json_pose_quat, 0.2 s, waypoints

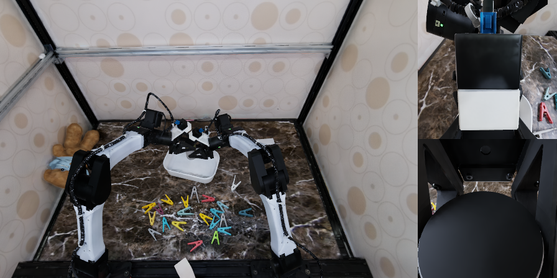R 441 12 129, -8 92 -39, 100 9 1, 45. L 442 6 182, 7 -91 -41, -100 -7 -2, 45. Camera -123 -63 883, 64 0 -77, -1 -100 0
{"right": {"position": [0.441, 0.012, 0.129], "rotation": [0.407, -0.559, -0.616, -0.376], "gripper": 0.045}, "left": {"position": [0.442, 0.006, 0.182], "rotation": [0.365, 0.611, -0.575, 0.405], "gripper": 0.045}}

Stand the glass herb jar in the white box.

{"right": {"position": [0.442, 0.013, 0.132], "rotation": [0.409, -0.558, -0.616, -0.377], "gripper": 0.000}, "left": {"position": [0.442, 0.007, 0.180], "rotation": [0.359, 0.619, -0.571, 0.402], "gripper": 0.000}}
